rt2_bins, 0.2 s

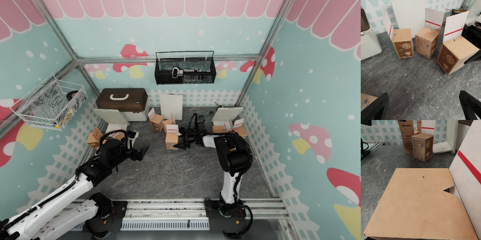R 354 -47 82, 2 95 -31, 100 -3 -2, 69. L 284 145 175, 75 -44 -49, -50 -87 0, 93. Camera -55 -76 795, 63 0 -77, 0 -100 0

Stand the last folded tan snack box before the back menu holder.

0 136 109 130 128 127 100 94 128 128 128 128 128 128 0
